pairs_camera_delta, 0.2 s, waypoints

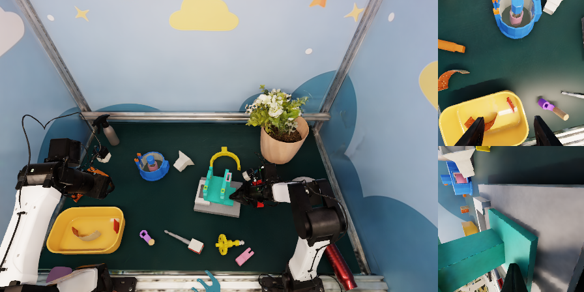R 54 206 942, -82 24 52, 54 62 57, 0. L -374 129 753, 9 25 96, 97 21 -15, 55. Camera 898, 0 -63 -77

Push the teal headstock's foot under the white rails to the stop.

R: position x=-3 y=-5 z=-6 rotation rx=+1.4 ry=-3.4 rz=+0.8 | L: position x=+0 y=+0 z=+0 rotation rx=-0.2 ry=+0.0 rz=-0.1 grip=+1
